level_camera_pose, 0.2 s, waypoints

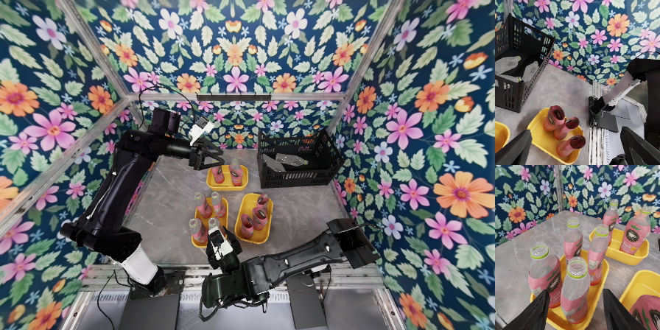R -110 578 155, -49 26 83, 86 0 51, 53. L -94 380 346, 94 34 2, 17 -43 -88, 84. Camera 803, 0 78 63, 100 0 0
R473645289451526583586500551053 L477595336594534502517457412084

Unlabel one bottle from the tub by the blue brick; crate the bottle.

R465649297451525583586499551053 L477595336594534503519457412086
